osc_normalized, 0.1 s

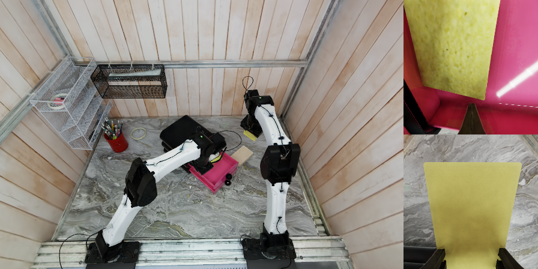R 474 -301 171, 23 -15 -96, -71 -71 -5, 56. L 322 -36 103, 20 11 -97, -78 -58 -23, 0. Camera -123 -49 880, 64 0 -77, -2 -100 -1

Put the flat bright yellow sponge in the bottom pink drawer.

[0.000, 0.000, 0.000, 0.000, 0.000, 0.000, -0.11, 0.010, -0.012, -0.031, 0.000, 0.000, 0.000, 1.00]
